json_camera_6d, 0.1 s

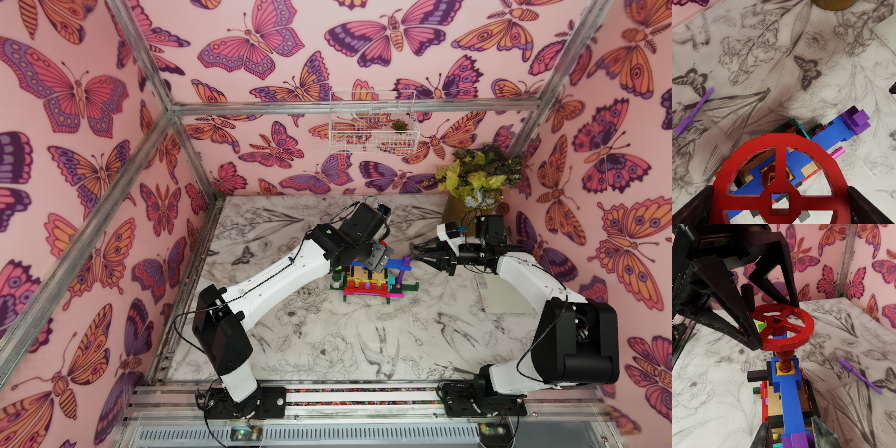R 222 76 782, -97 -2 24, 17 -77 62, 23. L 96 65 779, 40 8 91, 79 48 -39, 82. Camera 885, -2 -63 -78
{"right": {"position": [0.222, 0.076, 0.782], "rotation": [-0.178, -0.638, -0.749, 0.168, -0.770, 0.616], "gripper": 0.023}, "left": {"position": [0.096, 0.065, 0.779], "rotation": [0.469, -0.874, -0.128, 0.787, 0.479, -0.389], "gripper": 0.082}}

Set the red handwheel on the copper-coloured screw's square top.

{"right": {"position": [0.222, 0.076, 0.782], "rotation": [-0.178, -0.638, -0.749, 0.168, -0.770, 0.616], "gripper": 0.023}, "left": {"position": [0.101, 0.053, 0.780], "rotation": [0.437, -0.881, -0.179, 0.799, 0.472, -0.373], "gripper": 0.041}}
